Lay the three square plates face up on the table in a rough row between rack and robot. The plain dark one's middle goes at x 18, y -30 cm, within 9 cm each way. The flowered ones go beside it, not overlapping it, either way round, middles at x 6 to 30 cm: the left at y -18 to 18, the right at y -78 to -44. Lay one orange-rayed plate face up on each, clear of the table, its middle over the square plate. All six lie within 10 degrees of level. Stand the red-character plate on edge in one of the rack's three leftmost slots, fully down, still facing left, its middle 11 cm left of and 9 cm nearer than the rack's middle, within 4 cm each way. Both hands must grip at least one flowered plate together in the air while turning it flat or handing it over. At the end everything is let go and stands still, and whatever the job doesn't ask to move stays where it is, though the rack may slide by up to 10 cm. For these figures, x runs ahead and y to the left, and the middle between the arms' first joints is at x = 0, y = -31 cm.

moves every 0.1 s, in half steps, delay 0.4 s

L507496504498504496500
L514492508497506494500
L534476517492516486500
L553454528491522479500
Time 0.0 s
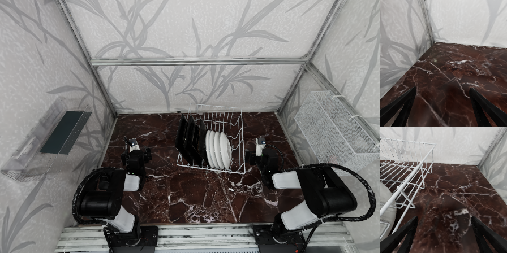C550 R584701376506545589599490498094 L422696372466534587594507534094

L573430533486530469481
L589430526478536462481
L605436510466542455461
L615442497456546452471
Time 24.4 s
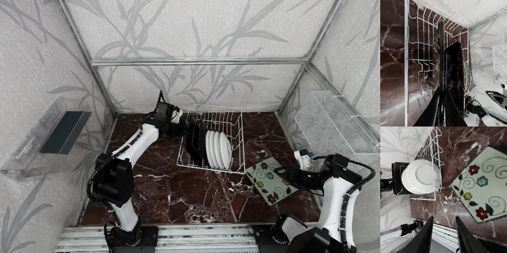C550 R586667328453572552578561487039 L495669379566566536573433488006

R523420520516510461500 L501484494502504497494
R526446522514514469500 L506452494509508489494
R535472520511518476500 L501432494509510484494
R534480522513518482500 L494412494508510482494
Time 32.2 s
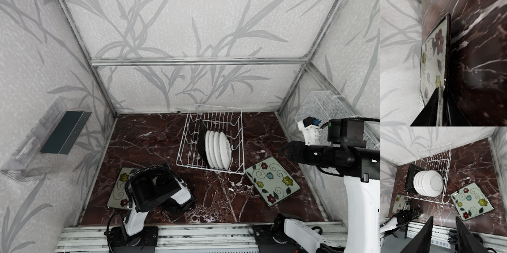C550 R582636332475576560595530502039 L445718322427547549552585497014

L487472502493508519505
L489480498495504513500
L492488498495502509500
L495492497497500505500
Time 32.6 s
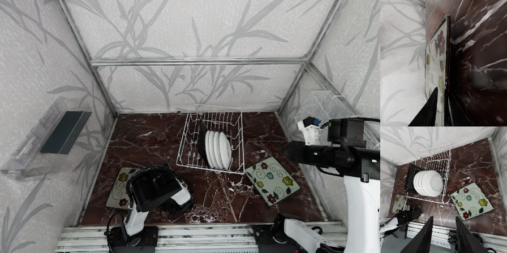C550 R582636332475576560595530502039 L443715323425541552546589495021

L497496498
hold
hold
hold
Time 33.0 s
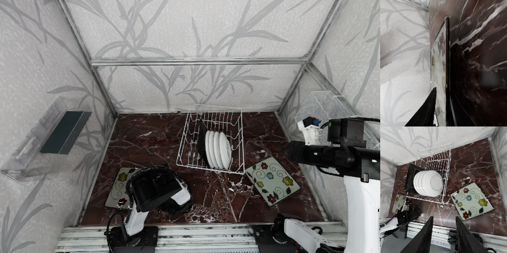C550 R582636332475576560595530502039 L442713323424538553541591493022

hold
L507502495497498494500
L514504492495498488500
L530504480488498477500
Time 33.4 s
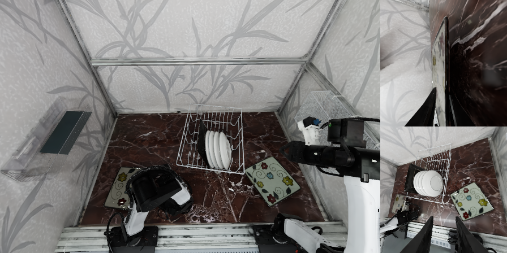C550 R582636332475576560595530502039 L442712323424537553539592492022

L543506469479496465500
L555494465472496456500
L561482466468494452500
L575458486470492444500
L586442503472490436500
L603428538477488420505
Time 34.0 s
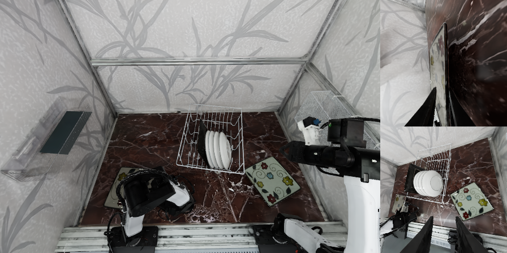C550 R582636332475576560595530502039 L446710321430549552550586487022

L613420565478486409505
L625414588483490398510
L639412603488496389507
L648406615493502383506
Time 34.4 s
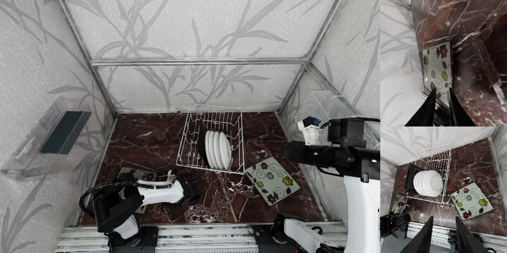C550 R582636332475576560595530502039 L455700321442568546569571483023

L662396628500506375500
L669386639507510372500
L674378646509512369500
L665378639512516375500
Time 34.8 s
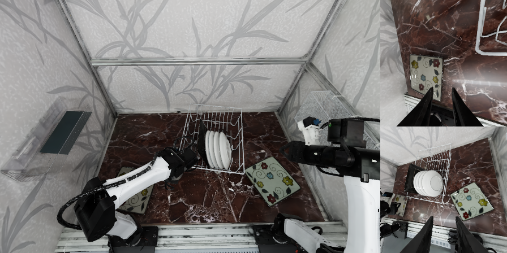C550 R582636332475576560595530502039 L467684336475591534595530491034

L654370633517518383500
L629382604521518404500
L609392583522518422500
L586410559524516442500
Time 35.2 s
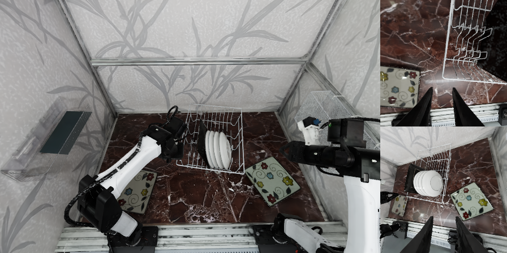C550 R582636332475576560595530502039 L479672351514594531599486497035

L571422550524514454500
L559430546526512462500
L552432546526510467500
L548434549527508469500
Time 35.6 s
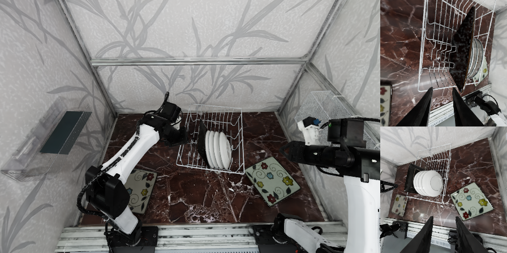C550 R582636332475576560595530502039 L489665362543585529589455498035

L546436548527508469500
L543440546528508472500
L537450540525506477500
L529460533522504482500
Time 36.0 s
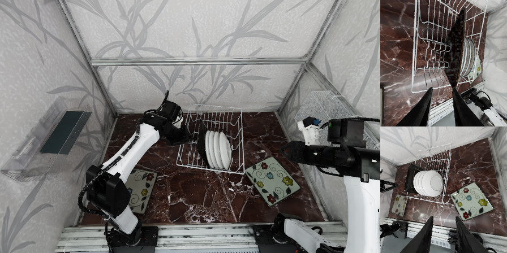C550 R582636332475576560595530502039 L492663362549583528586450497035

L522468529517504487500
L515478522514502492500
L509484517510500494500
L505492512508500498500
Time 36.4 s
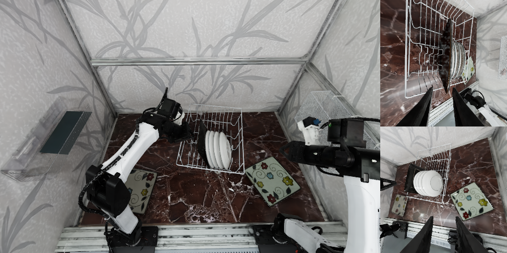C550 R582636332475576560595530502039 L496659365556577531582443492035

L501496505
hold
L498504499
L497504498
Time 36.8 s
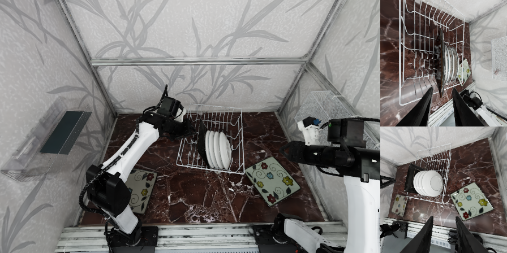C550 R582636332475576560595530502039 L498656368560572535579440488035

L497504498
L497504498
L497504498
L498504496
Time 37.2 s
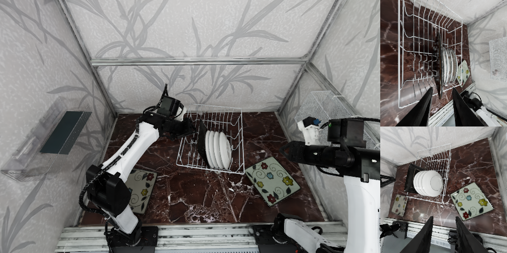C550 R582636332475576560595530502039 L498655369560572536579440488035

L497504498
L497504498
L503514502
L510522506498498503500
L527542513496496502500
L542558524495494504500
L552570525494494503500
L552568525495494501500
L542554524498494499494
L536542525501494498494
L531534522502496497492
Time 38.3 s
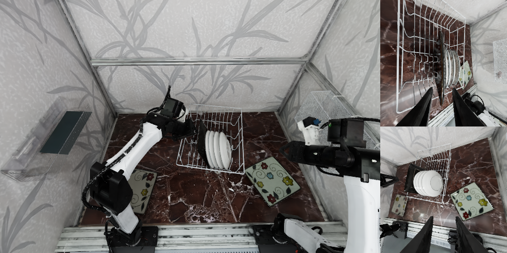C550 R582636332475576560595530502039 L502662371558574535581442490035

L529534521
L523528513
L518520508
L512512503
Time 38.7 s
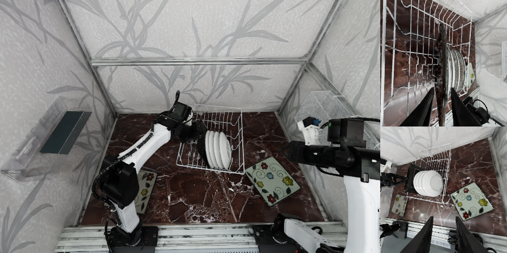C550 R582636332475576560595530502039 L506669374556574536581442492028

L512510500
L510512499498498499475
L510512499498498499475
L508512498497500501491
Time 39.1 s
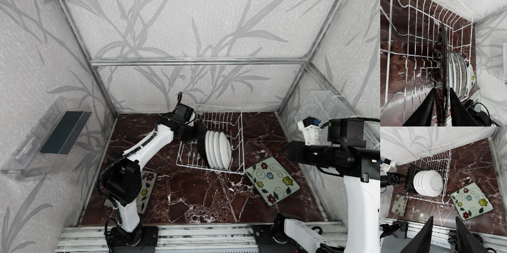C550 R582636332475576560595530502039 L508672375557574536581442492025

L496518500497498505493
L496518500497498505493
L496518500497498505493
L499484502502502497494
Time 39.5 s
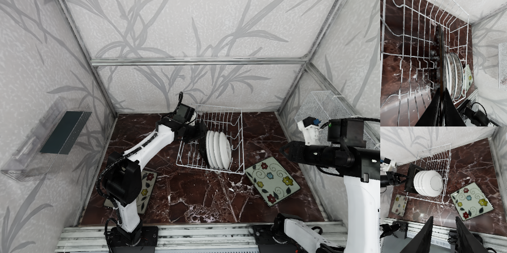C550 R582636332475576560595530502039 L510671375559572537579440491007

L504452505510504487493
L496430502508506482493
L489408503510508475493
L479390500510510471493
L474372497510510467493
L465356496511508465494
L457340494511506465494
L443330495514504471493
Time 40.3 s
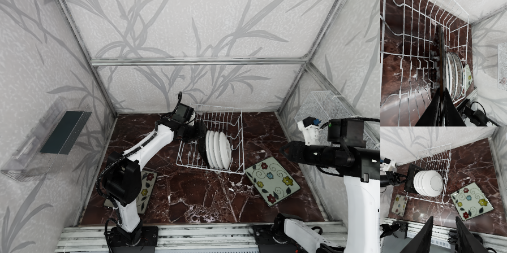C550 R582636332475576560595530502039 L509670375560572535578438492007

L430322497516504479493
L419322504521500487493
L412328509526496492493
L420362511524494495493
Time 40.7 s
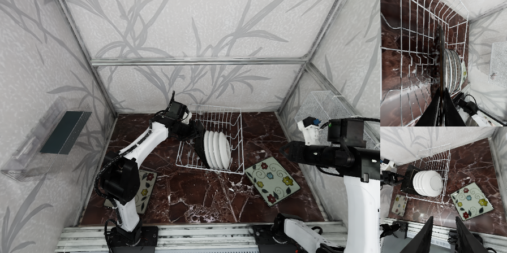C550 R582636332475576560595530502039 L505668375567569528573432496007

L432390514522494499493
L462410506519498495493
L500412496521508487493
L522408490523512481493
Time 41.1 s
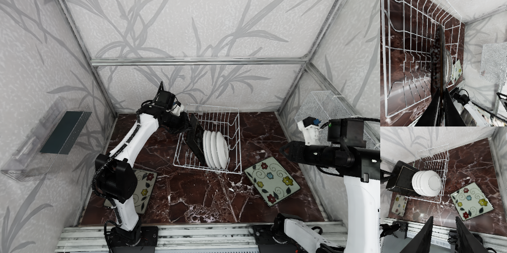C550 R582636332475576560595530502039 L495656376567569527572431498007

L526400494525512477494
L526398499527512477494
L526396499527512477494
L526402499527512477494
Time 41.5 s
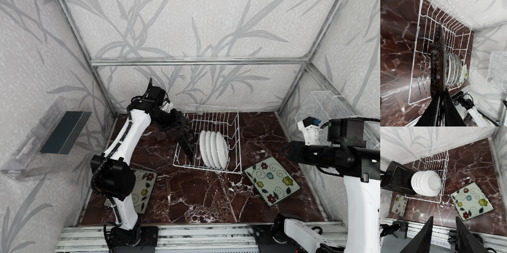C550 R582636332475576560595530502039 L484656378559575530578437505007

L524416495522512478494
L521436491515510481494
L515452490511508485494
L511468493508506491494
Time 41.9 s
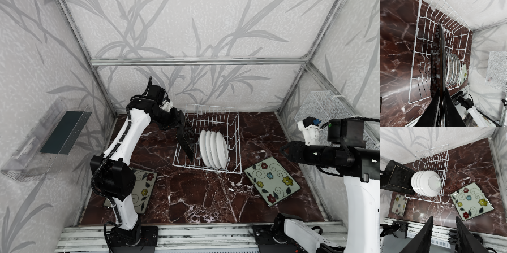C550 R582636332475576560595530502039 L485653379559574532577437503007

L506482497506502494494
L503496502
L501502503
L501506503
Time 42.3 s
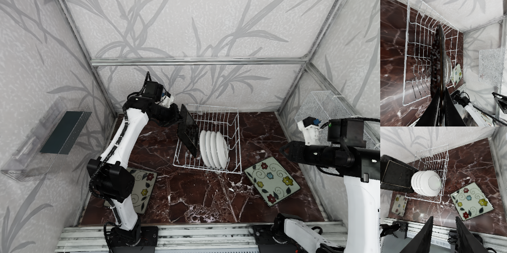C550 R582636332475576560595530502039 L487644378566567534572431495007

L500508500
L500508500
L500508500
L500510500
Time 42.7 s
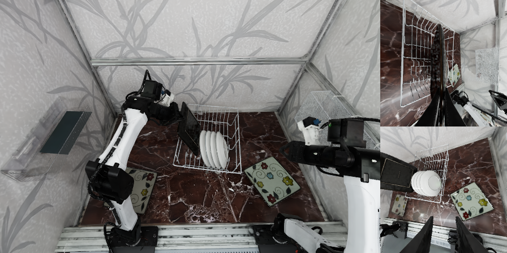C550 R582636332475576560595530502039 L487642378567565535571430493007

L500508500
L498508499
L498506499
L498506499
L484504479498500511494
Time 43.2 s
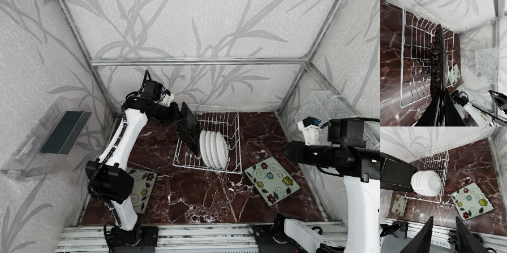C550 R582636332475576560595530502039 L488642378567565536571430493007

L472500461499500518494
L449484415504502533494
L431468379510504543494
L430460349514510547494
L434464338516514548494
L450484335514520547494
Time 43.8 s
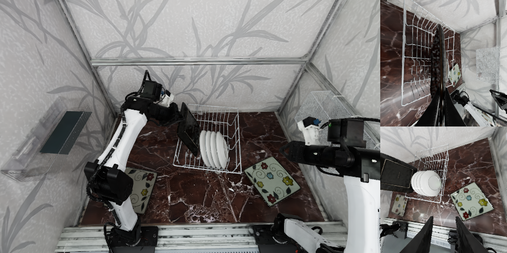C550 R582636332475576560595530502039 L486642376566566536573432492007

L463504340510524547494
L477522348510530547494
L486530356512534546494
L492542369520540546494
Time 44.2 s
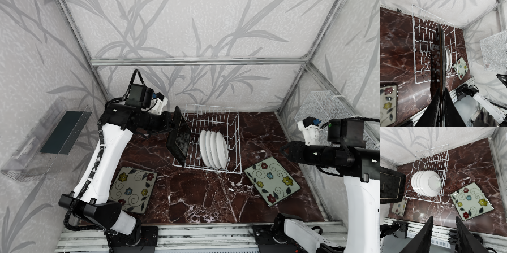C550 R582636332475576560595530502039 L480630352558570541581445479007

L496548382524544546494
L505566408532544548494
L515580435539544548494
L529602461547538550494
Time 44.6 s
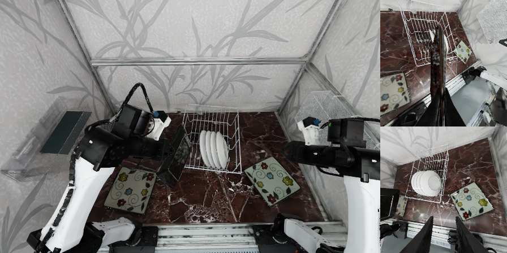C550 R582636332475576560595530502039 L481627318557575534579462452007

L544606484558532547494
L556608500572524544494
L562606505581520535494
L558600515590516529494
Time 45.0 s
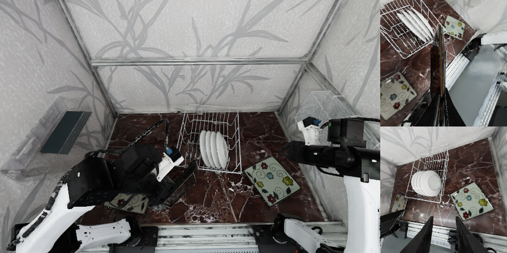C550 R582636332475576560595530502039 L483639294555581520558481421007

L555594520597514524494
L549584531604510520494
L544576537608508516494
L537566549609504512494
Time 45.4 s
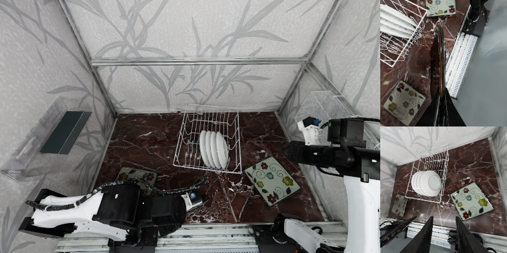C550 R582636332475576560595530502039 L490657282545586523535506406007

L529558558611504508494
L520546569610504506494
L513538574612504507494
L502528580609506507494
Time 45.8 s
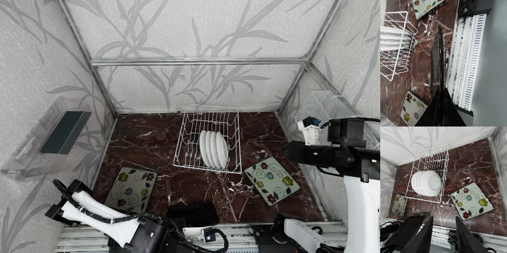C550 R582636332475576560595530502039 L497677275541582539515536408007

L497520581611506508494
L497514581603510506494
L496516579594512508494
L499516578581510507494
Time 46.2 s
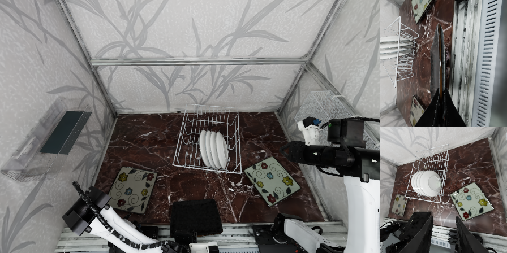C550 R582636332475576560595530502039 L500694274540572557507559420007

L503522575568506507494
L499522573558502508494
L491526568549498507493
L482524559542498511493
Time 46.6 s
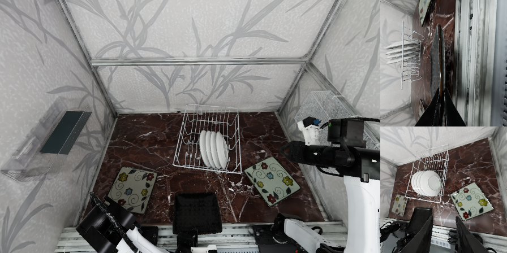C550 R582636332475576560595530502039 L501705279542557571503577436007

L476526551539496513493
L472518544533494514493
L470514540529492514493
L466508538526492515493
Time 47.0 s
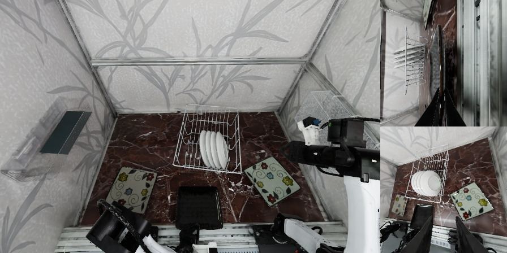C550 R582636332475576560595530502039 L503710284545547576501585447007

L465508537526492515493
L463508536526492515514
L463508536526492515507
L463506536526494515500
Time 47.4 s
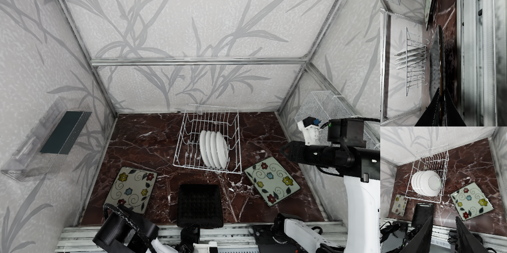C550 R582636332475576560595530502039 L504712286545543578501587451007

L462496538531496518500
L468486535532496516500
L480478527530498513500
L487474523527500509500
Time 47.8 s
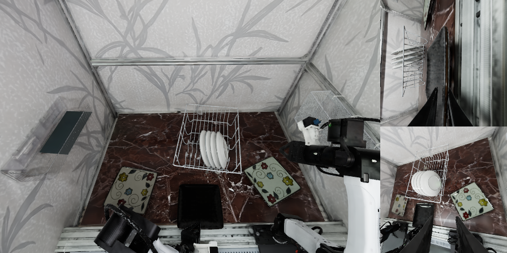C550 R582636332475576560595530502039 L504714286545545577503586448016

L493470517523500504508
L496474514520500502508
L499478509516500500500
L502484504510500499500
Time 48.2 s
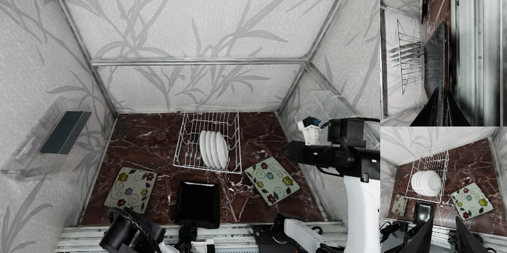C550 R582636332475576560595530502039 L500716289541544580498588453014

L504490500
L505496499
L504498498
L504502498
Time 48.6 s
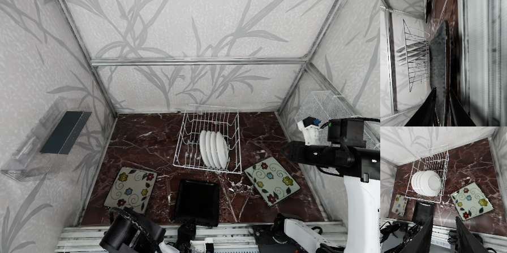C550 R582636332475576560595530502039 L499714291540538583496592460022

L504502498
L504502498
L504502498
L504502498
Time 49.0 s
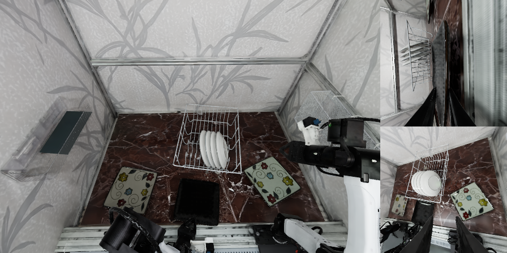C550 R582636332475576560595530502039 L500713291540537584497592461022

hold
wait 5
L498504492494502503500
L495506485488502505500
L486506469475502511500
